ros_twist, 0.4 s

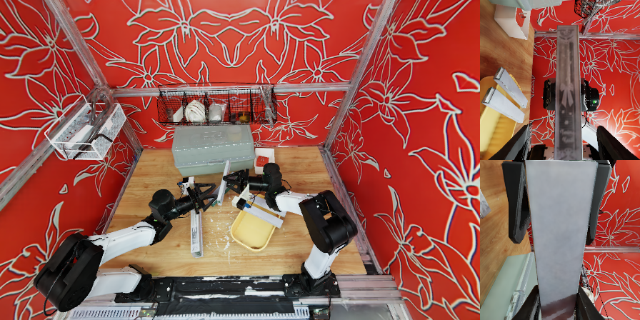R 326 -5 228, 17 99 -1, 2 0 100, 32. L 280 44 223, 46 -88 -4, 4 -2 100, 66. Camera -134 -63 859, 67 0 -74, -3 -100 -3

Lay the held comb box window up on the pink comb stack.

right_twist: {linear: {x: 0.000, y: 0.000, z: 0.000}, angular: {x: 0.00, y: 0.00, z: 0.00}}
right_gripper: {position: 0.025}
left_twist: {linear: {x: 0.010, y: -0.020, z: 0.000}, angular: {x: 0.00, y: -0.01, z: 0.03}}
left_gripper: {position: 0.066}
